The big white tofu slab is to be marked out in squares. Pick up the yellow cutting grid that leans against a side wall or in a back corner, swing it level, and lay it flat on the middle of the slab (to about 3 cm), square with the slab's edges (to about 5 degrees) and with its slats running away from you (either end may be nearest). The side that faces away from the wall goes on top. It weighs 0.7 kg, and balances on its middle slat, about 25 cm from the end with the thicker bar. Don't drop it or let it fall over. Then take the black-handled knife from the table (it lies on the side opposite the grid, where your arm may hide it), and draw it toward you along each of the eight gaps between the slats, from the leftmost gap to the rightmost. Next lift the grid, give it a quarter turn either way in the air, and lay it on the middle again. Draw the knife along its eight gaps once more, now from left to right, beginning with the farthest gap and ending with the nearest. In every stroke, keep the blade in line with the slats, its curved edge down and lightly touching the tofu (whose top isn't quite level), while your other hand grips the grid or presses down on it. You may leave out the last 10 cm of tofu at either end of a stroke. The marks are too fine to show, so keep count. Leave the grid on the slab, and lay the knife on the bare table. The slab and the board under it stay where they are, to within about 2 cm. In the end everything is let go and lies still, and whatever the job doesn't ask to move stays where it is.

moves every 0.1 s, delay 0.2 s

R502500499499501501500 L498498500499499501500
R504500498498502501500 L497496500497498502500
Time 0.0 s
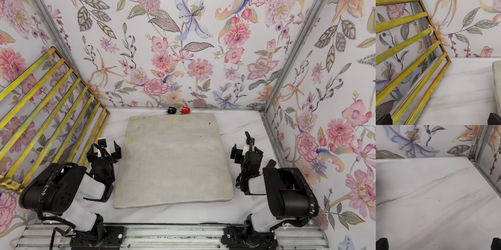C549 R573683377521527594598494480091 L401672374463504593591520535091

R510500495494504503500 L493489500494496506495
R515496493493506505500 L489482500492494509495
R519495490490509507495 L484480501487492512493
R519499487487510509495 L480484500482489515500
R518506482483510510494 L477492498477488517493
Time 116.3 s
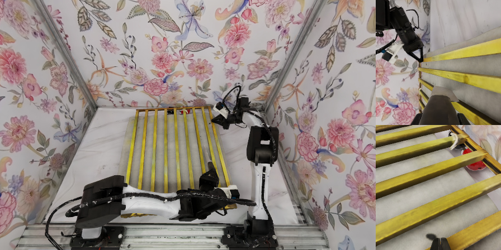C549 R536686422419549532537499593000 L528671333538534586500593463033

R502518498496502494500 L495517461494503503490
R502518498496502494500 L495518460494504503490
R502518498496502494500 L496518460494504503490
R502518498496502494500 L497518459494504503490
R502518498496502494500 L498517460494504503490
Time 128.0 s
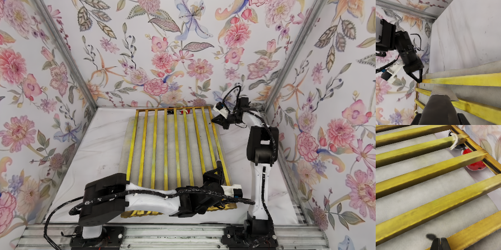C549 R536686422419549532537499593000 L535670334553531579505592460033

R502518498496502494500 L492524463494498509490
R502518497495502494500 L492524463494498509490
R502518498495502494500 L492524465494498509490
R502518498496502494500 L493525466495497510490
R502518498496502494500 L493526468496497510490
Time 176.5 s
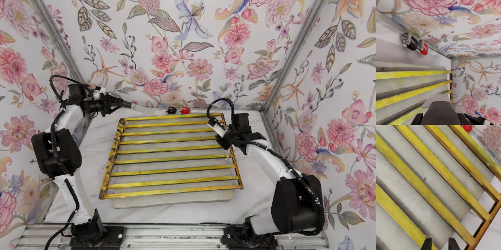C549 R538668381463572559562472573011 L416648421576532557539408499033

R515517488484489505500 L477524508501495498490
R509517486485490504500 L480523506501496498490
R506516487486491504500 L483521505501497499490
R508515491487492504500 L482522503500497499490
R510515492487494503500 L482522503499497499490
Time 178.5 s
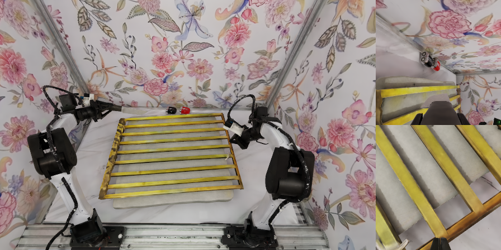C549 R553677379451582530551498586000 L401660424570530565538408501033

L501498501
L501497501
L501498501
L501498500
L501498500
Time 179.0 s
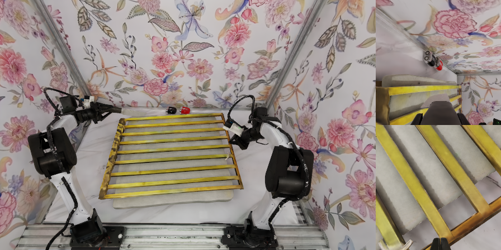C549 R553678379450582528550501586000 L401662424570530565538407503033

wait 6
R500507502501500499500
R501513505503500498500
R501520505503500499500
R500523504
R500518504
R500516504
R500514504
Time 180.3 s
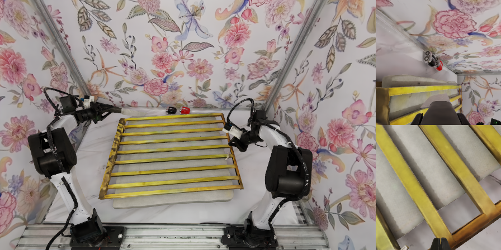C549 R553683379450582529550500586000 L401662424570530565538408502033

R500515502
R500514501
R501513499499500499500
R501513497498500499500
R502515494497500499500
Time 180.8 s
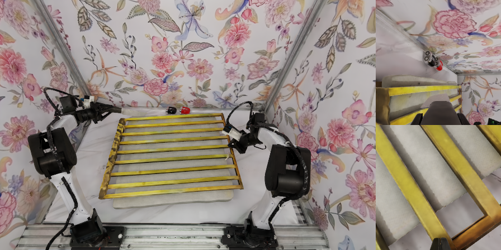C549 R553686379450581531550498586000 L401662424570530565538408502033

R502516493496500499500
R502516494496500498500
R502516494496500497500
R502516494496500497500
R502516494496500497500
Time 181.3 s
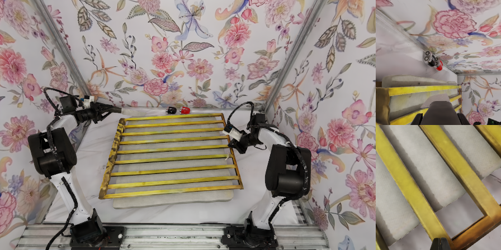C549 R553686379449580531551499586000 L401662424570530565538408502033

R502516494496500497500
R502516494496500497500
R502516494496500497500
R502516494496500497500
R502516494496500497500 L502514497502504501490
R502516494496500497500 L504528495504507503490
R502516494496500497500 L505533494503508503490
R502516494496500497500 L501542498498503503490
R502516494496500497500 L497548503494497503490
R502516494496500497500 L506542504492495502490
R502516493496500497500 L515534505492495502490
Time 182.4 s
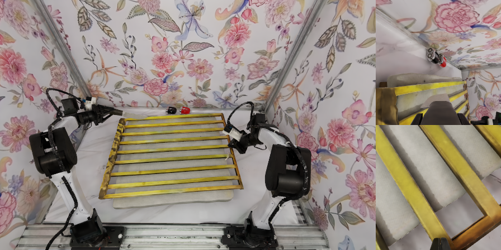C549 R553686379449580531551499586000 L401667423571531563542409497033

R502516493496500497500 L529523508493496502490
R502516494496500497500 L539517509494497501490
R502516494496500497500 L533517506493497502490
R502516494495500497500 L533517504493497501490
R502516494495500497500 L532517504492496501490
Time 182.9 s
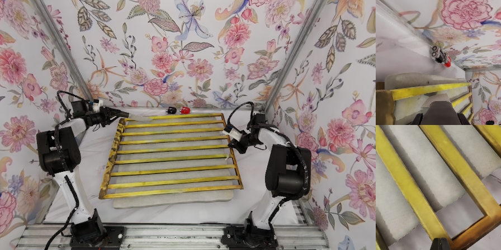C549 R553686379448580531551499586000 L410671424571533563543410499033

R502516494496500497500 L525517502492495501490
R502516494496500497500 L532518503492496501490
R502516493495500497500 L535519503493496501490
R502516494495500497500 L528519502493496501490
R502516494496500497500 L532519503493496502490
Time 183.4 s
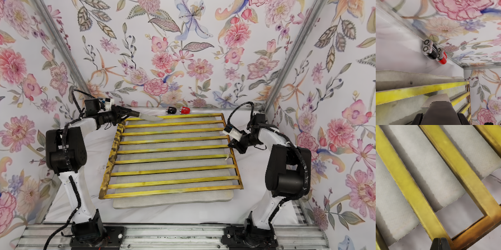C549 R553686379448580531551499586000 L425671426572534561543410500033

R502516494496500497500 L534520504493496502490
R502516494495500497500 L527520503493496502490
R502516494496500497500 L531520504493496502490
R502516494496500497500 L533520505493496501490
R502516494496500497500 L526520505493496501490
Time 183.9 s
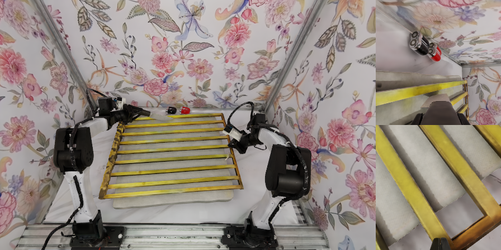C549 R553686379448580531551499586000 L439671427573535559543410500033

R502516494495500497500 L531520506494496501490
R502516494495500497500 L534519507495496502490
R502516494496500497500 L527519508495495502490
R502516494496500497500 L531519509496496501490
R502516493495500497500 L532520510496495501490
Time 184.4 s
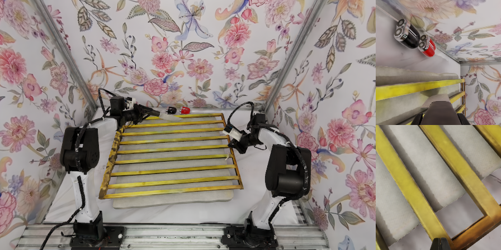C549 R553686379448580531551499586000 L454670427573536558543410502033

R502516494495500497500 L525520511496495501490
R502516494495500497500 L529519511496495501490
R502516494496500497500 L533519510496495501490
R502516493496500497500 L526519510497495501490
R502516494495500497500 L531520509497495501490
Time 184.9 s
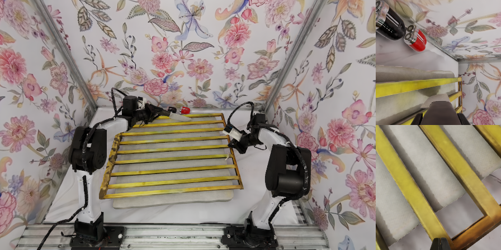C549 R553686379448580531551499586000 L466670427574536557542409502033

R502516493495500497500 L532521509497495501490
R502516494496500497500 L526521510497494501490
R502516494495500497500 L530523508496495502490
R502516493495500497500 L533525507496495502490
R502516494495500497500 L527525508496495502490
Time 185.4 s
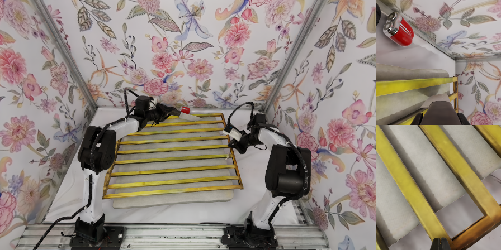C549 R553686379448580531551499586000 L481670427574535557542409502033

R502516494495500497500 L529527505495495502490
R502516494496500497500 L530529504494495503490
R502516494496500497500 L525504506498497501490
R502516494495500497500 L520480507502499499490
R502516494495500497500 L497462505
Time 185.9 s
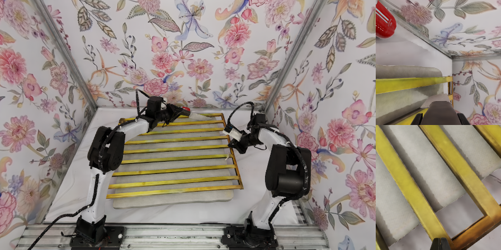C549 R553686379448580531551499586000 L494670427574534557541409501033

R502516494495500497500 L478449506502499498490
R502516494496500497500 L460458502500499499490
R502516494495500497500 L450462498501500500490
R502516493495500497500 L449467494
R502516494495500497500 L464482491502502500490
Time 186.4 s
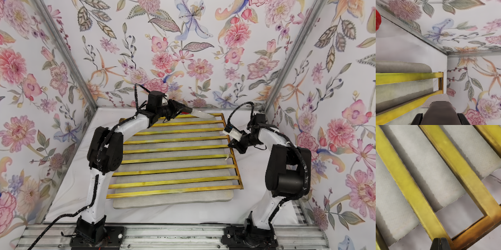C549 R553686379448580531551499586000 L491659427576535555541409501033

R502516494495500497500 L468493487500503501490
R502516494495500497500 L468499484499505501490
R502516494495500497500 L460499481499505501490
R502516494496500497500 L465493487501503500490
R502516494496500497500 L464489488503502500490
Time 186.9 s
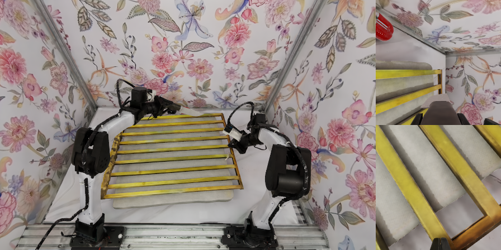C549 R553686379448580531551499586000 L478656423577535553541409501033

R502516494495500497500 L465490485503502500490
R502516494495500497500 L461494481
R502516494495500497500 L468495486
R502516494495500497500 L467496487
R502516494495500497500 L466497484
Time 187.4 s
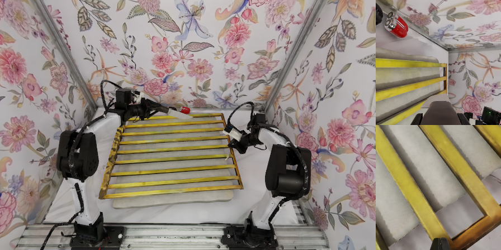C549 R553686379448580531551499586000 L461655418578535552541409501033

R502516494495500497500 L461499480
R502516494495500497500 L467498485
R502516494495500497500 L467498487
R502516494496500497500 L467501486502501499490
R502516494496500497500 L461504483
